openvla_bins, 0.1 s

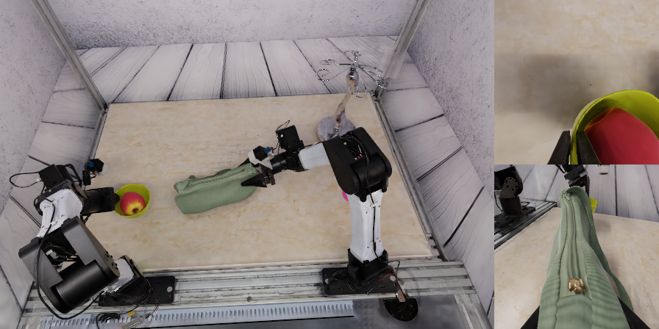R -13 35 935, -94 33 4, -27 -83 48, 49. L -399 102 898, 17 4 98, 98 -12 -17, 4. Camera 892, -2 -56 -83

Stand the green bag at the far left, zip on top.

128 128 128 129 128 128 20 128 128 128 128 128 128 0
